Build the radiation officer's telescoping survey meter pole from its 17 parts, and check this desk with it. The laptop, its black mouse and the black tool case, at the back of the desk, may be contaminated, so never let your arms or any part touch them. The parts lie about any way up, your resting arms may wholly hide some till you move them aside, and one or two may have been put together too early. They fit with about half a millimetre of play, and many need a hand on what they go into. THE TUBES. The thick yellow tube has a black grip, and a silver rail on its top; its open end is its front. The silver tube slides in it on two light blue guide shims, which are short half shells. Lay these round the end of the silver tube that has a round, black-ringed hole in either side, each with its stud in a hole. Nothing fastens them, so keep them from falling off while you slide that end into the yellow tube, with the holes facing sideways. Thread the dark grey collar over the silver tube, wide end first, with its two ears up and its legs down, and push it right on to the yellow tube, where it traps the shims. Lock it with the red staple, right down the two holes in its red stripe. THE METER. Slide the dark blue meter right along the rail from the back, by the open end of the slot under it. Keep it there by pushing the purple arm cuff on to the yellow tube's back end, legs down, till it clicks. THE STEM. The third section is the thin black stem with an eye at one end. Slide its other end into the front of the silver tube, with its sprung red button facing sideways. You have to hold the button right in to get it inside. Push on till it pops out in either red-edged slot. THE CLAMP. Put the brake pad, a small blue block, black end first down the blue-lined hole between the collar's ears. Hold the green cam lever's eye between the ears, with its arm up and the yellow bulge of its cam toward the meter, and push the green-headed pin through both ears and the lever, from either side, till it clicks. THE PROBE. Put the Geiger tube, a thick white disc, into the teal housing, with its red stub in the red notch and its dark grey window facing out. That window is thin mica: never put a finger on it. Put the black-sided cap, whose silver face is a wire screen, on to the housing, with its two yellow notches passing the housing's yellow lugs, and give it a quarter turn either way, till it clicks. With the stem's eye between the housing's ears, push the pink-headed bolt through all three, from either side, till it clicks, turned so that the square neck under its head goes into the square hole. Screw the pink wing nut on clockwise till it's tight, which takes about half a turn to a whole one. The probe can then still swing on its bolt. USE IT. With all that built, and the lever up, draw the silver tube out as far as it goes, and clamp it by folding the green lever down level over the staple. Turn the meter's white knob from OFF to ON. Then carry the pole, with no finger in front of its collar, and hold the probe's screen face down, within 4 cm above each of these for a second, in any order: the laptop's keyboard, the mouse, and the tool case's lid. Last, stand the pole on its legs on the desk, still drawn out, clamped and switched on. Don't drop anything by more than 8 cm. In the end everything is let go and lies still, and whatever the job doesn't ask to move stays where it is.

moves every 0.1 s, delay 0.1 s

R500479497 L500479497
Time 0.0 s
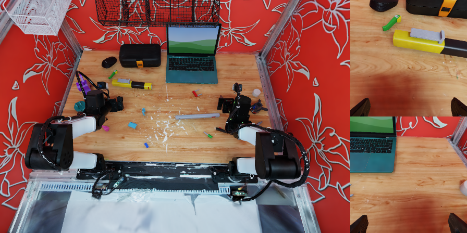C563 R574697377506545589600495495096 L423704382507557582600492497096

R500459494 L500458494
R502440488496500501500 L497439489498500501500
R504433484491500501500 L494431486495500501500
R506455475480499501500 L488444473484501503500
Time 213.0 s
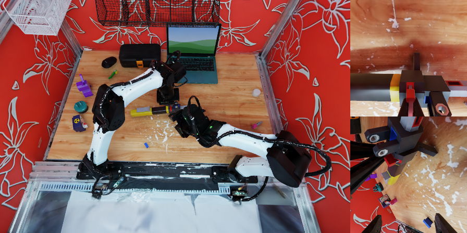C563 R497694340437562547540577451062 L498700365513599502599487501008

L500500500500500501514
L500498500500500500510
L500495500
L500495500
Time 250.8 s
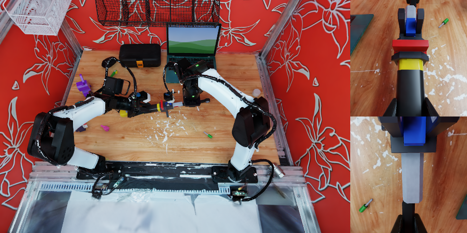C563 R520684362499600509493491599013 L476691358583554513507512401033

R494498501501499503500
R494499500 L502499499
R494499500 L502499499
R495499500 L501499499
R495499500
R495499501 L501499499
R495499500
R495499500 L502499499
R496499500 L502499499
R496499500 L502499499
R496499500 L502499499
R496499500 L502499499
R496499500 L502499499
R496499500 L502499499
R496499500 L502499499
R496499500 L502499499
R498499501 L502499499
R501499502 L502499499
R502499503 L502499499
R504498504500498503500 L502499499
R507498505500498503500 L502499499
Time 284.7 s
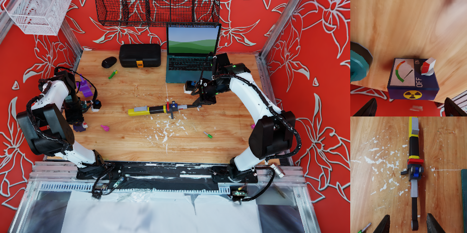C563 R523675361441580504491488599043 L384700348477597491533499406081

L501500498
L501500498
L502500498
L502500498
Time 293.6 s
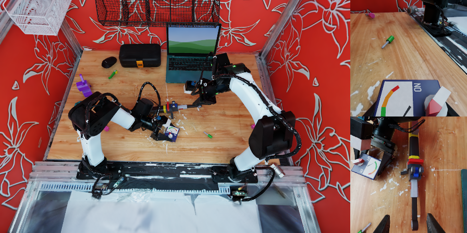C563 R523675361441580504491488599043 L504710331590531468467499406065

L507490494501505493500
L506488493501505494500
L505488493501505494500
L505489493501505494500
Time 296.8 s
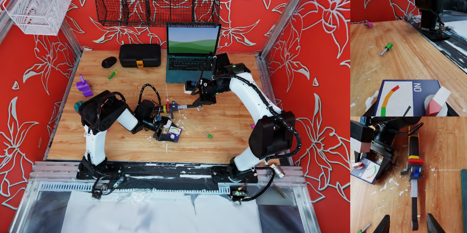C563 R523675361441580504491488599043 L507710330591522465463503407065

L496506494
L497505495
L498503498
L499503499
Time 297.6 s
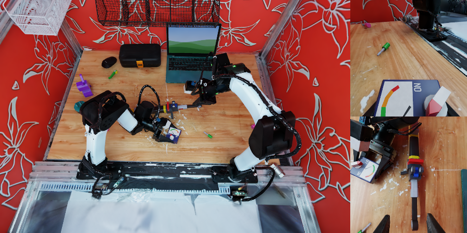C563 R523675361441580504491488599043 L506710329591521464462502407065

L499503500
L499503500
L499503500
L499503500
L499503499
L499503499499500501514
L499503499499500501513
L499502500499500501509
L501497502
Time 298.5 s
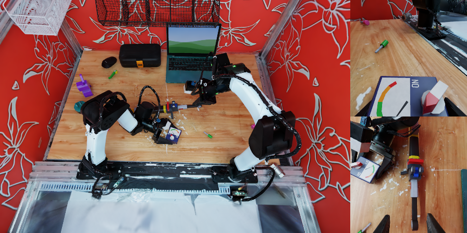C563 R523675361441580504491488599043 L506712328590522463462501407077

L501497502
L501497501
L491487505
L480477510500499500500
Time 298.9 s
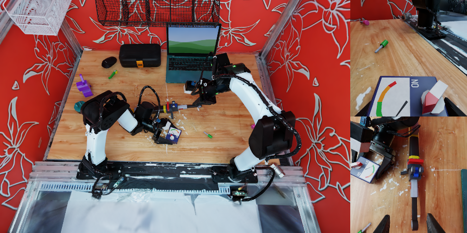C563 R523675361441580504491488599043 L506712328590522463462501408077

L478474510
L473472514500494501500
L471474513498490504500
L476480510498491504500
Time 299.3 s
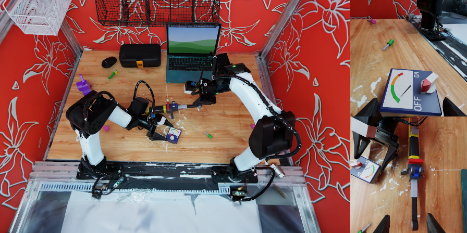C563 R523675361441580504491488599043 L499706332591524468467496406077

L475484510497488506500
L474490512495484509500
L468490516494480512500
L467487520494477513500
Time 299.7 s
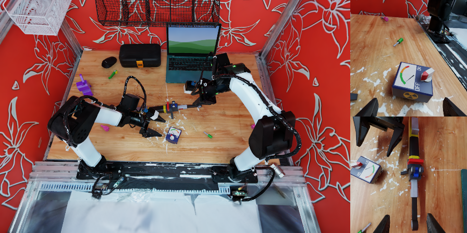C563 R523675361441580504491488599043 L490701336593529478480490402077

L467487521493477513500
L466491519491476514500
L465493519490476515500
L465492519490476515500
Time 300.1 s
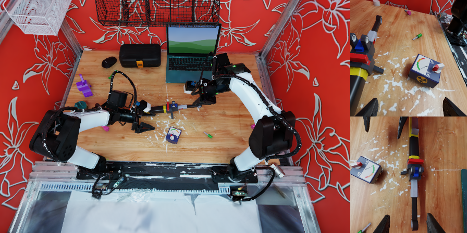C563 R523675361441580504491488599043 L480696343592539498504484401077

L465489521491475514500
L465485524493475514500
L464484524493475514500
L463484525493475514500
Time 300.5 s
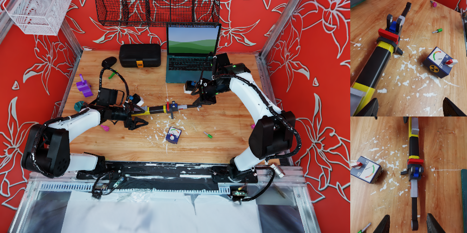C563 R523675361441580504491488599043 L470694348584552513530476408077

R486506501499500497506 L466486522494478513500
R473513503498501495506 L470487519495480512500
R462519505497502493500 L473487517496482511500
R469518507497502493500 L479488514499486508500
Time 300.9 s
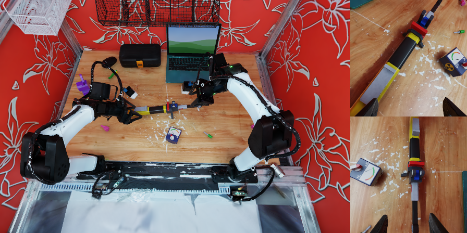C563 R519676361442581503490489599048 L461692354573564524551473418077

R471520510497504492500 L479486515500486508500
R470519512498505492500 L477485516500485508500
R463522512498505491500 L475482519501484509500
R470519508498504493500 L479482518502487507500
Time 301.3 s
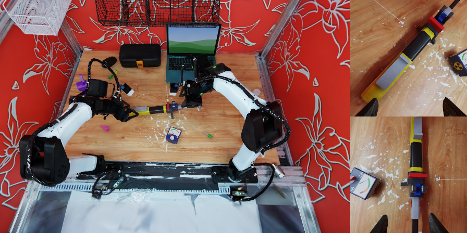C563 R508681362448585500490494599048 L455691356564571528562473426077

R471520508498505492500 L479483517502487507500
R470520509498506491500 L477483517501485508500
R462523511498505490500 L474482519501483509500
R470521506498504492500 L479484517502486507500
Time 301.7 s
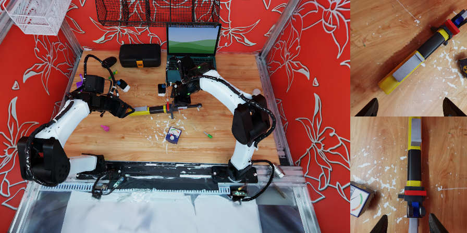C563 R498686364453588499491496600048 L450689359555577533572476435077

R472523504498504491500 L477485517501486507500
R472523505497505491500 L476486517500485508500
R463524508498505490500 L473483520500484509500
R472523503497504491500 L478485518501487508500
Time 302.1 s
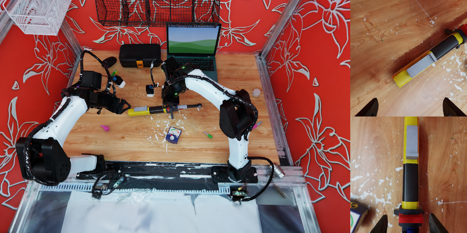C563 R488691367459591498493498600048 L444687362546581536580479445077

R487519498497503492500 L472485518499483509500
R501512498497503494500 L467485520497480511500
R503508501499502496500 L464473516499483510500
R501508502499502497500 L465462509502488507500
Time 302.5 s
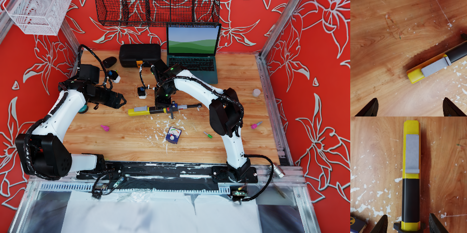C563 R482694366463593497493501600048 L437684366534586538589484457077

R501508502499502497500 L467456500503493505500
R501508501 L477467498503496503500
R501506500 L499476488505499503500
R500504500 L517483479507501502500
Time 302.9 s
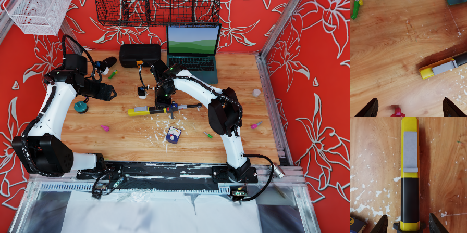C563 R482695366465594497495502600048 L429674367528587540593486465077

L523483476510500501500
L527487477511498501500
L527493481511496500500
L530497485512495500500
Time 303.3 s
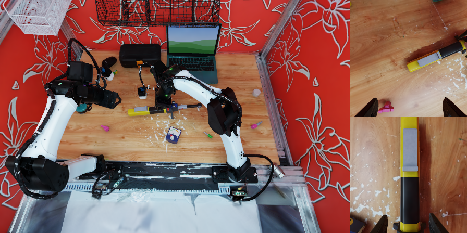C563 R483696366466594496496502600048 L438672357530585543591488460077

L518494496511493500500
L518491499513492499500
L521490500514491498500
L530493493515493498500
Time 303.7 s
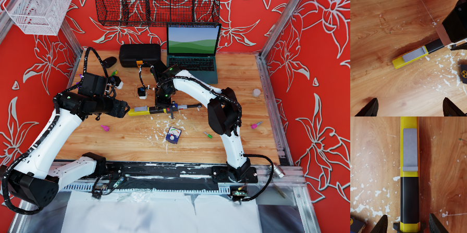C563 R483696366466594496495502600048 L447674350530584546590490458077

L520490499513492497500
L518488501514490496500
L521488501515489496500
L531490493516492496500
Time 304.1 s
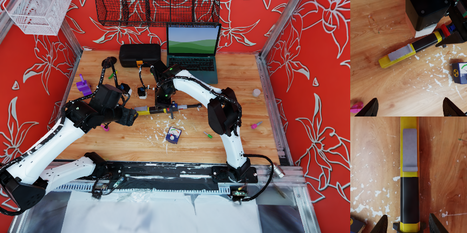C563 R482696366466594496495502600048 L456675343531581550590493456077

L521488500514491495500
L519487503514488494500
L522487501515487493500
L533490493515491494500
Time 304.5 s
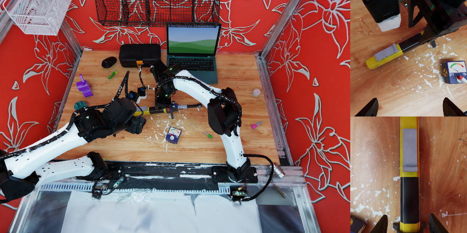C563 R482696366466594496496502600048 L465676337531577555589496455077

L523490499513490494500
L521489501513488493500
L525487499514489492500
L534488491515491492500
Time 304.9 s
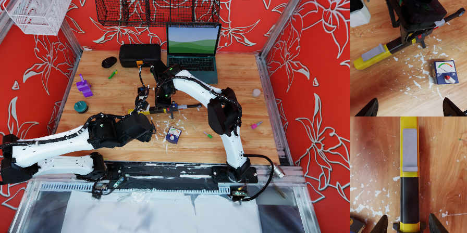C563 R482696366466594496496502600048 L474677331530574561590500455077

L526486497513492491500
L527481499513491489500
L531477497514491487500
L541479490514492488500
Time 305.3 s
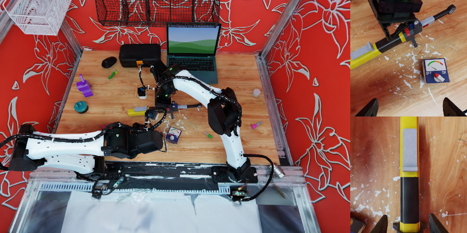C563 R482696366466594496496502600048 L481680326529570566590505456077

L532481494512493489500
L530481496512492488500
L531481494513493488500
L539483488514494489500
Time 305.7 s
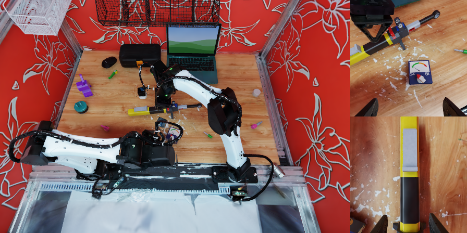C563 R482696366466594496496502600048 L491680320529564571590506457077

L531484492512495490500
L524495501511494490500
L521505508511494489500
L521511508512495490500
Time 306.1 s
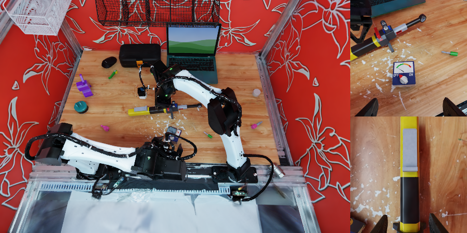C563 R482696366466594496496502600048 L500682315531559575591506458077

L512520515510496492500
L503521522508497492500
L499519525507497492500
L502509523507497492500
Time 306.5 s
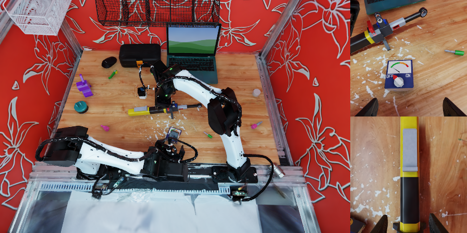C563 R482696366466594496496502600048 L501693318530556577591507460077

L506504519506498491500
L506504516505499492500
L502507517505499494500
L502506515504499495500
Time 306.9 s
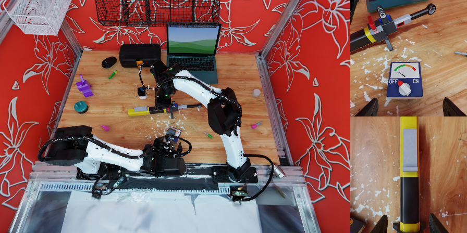C563 R482696366466594496496502600048 L500699323531553579592505461077

L504503512504499495500
L505501510503499495500
L504501510503499496500
L502502510503499496500
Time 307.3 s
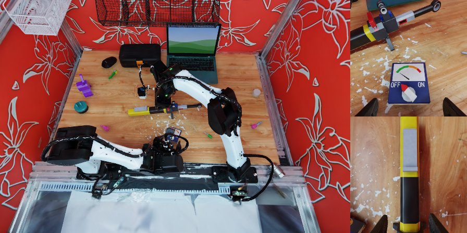C563 R482696366466594496496502600048 L499702325531552579592504461077

L501502510503499496500
L501502509503499496500
L503498508503499496500
L504496506503499496500
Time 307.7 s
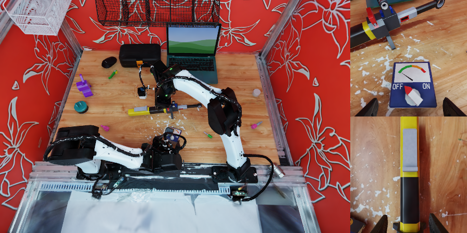C563 R482696366466594496495502600048 L498705327532552579592504461077

L504494505503499497500
L503494505503499497500
L502495505503498497500
L502495505503498497500
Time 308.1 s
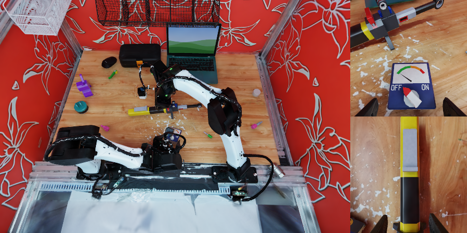C563 R482696366466594496495502600048 L499705327533552579592503460077

L501495505503498498500
L499496505503498499500
L498496504
L498497503
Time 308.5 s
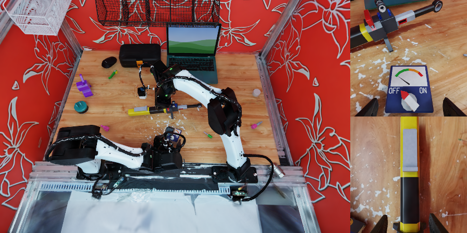C563 R482696366466594496495502600048 L500704328533551580592502461077

L498498502
hold
hold
hold
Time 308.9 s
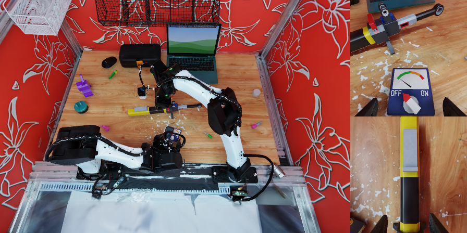C563 R482696366466594496495502600048 L500703329532549581592502462077

hold
R498510501 L502509505
R497519501 L504515509
R496526501501500500500 L505519510
